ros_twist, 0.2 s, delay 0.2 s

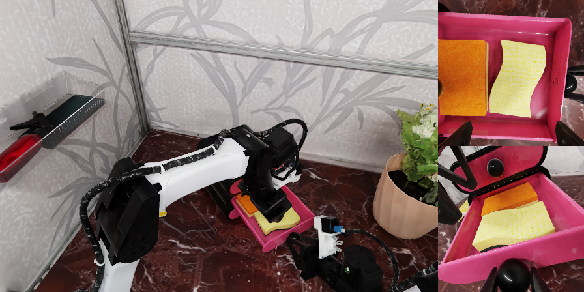R 320 -55 90, 65 71 -26, 63 -70 -33, 31. L 354 30 160, 23 -22 -95, -67 -74 1, 79. Camera -110 29 760, 72 20 -66, 27 -96 0

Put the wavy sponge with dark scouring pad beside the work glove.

right_twist: {linear: {x: 0.000, y: 0.000, z: 0.000}, angular: {x: 0.00, y: 0.00, z: 0.00}}
right_gripper: {position: 0.000}
left_twist: {linear: {x: 0.007, y: -0.005, z: -0.029}, angular: {x: 0.07, y: 0.06, z: 0.03}}
left_gripper: {position: 0.088}
